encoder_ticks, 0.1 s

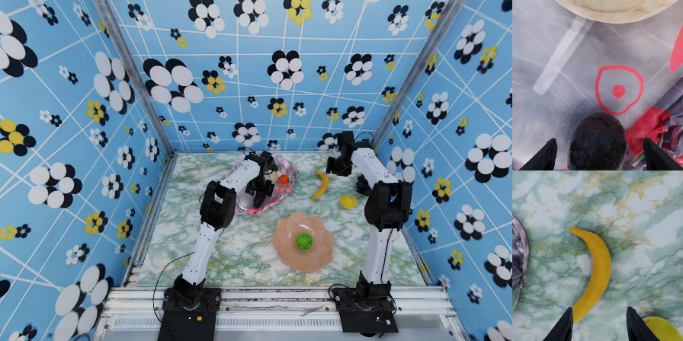R joints 3 123 112 -59 -1 13, 497 -283 123, 32 2 -95, -17 -98 -8, 47. L joints -29 140 124 -69 5 -15, 425 52 42, 3 -11 -99, -25 -96 10, 78. Camera -123 72 888, 64 0 -77, 0 -100 -1
2077,3451,3319,1374,2035,2195,47,1721,3638,3457,1265,2099,1881,78

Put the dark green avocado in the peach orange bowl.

2077,3451,3319,1374,2035,2195,48,1717,3641,3428,1286,2102,1869,78
